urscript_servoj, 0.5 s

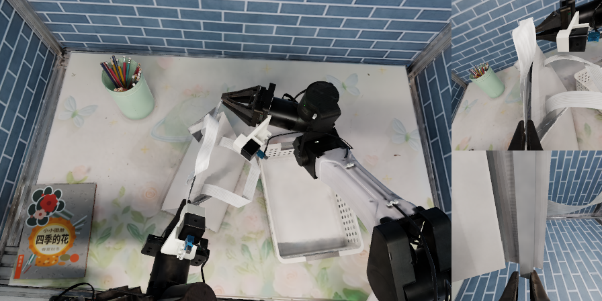R joints 20 117 79 38 -58 -89, 458 7 261, 23 97 0, 2 0 100, 12. L joints -72 68 51 -24 -63 -19, 227 74 263, 95 -6 -30, -16 -93 -32, 3. Camera 147 -1 796, 34 1 -94, 6 -100 1
servoj([0.3577, 2.0463, 1.3835, 0.6570, -1.0066, -1.5532]) # right
rq_move(222) # right
servoj([-1.2600, 1.1908, 0.8983, -0.4185, -1.0955, -0.3231]) # left
rq_move(246) # left

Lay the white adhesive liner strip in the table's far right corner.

servoj([0.2716, 2.0250, 1.3577, 0.6673, -1.1060, -1.5592]) # right
rq_move(255) # right
servoj([-1.2721, 1.1705, 0.9080, -0.4963, -1.0866, -0.4143]) # left
rq_move(133) # left
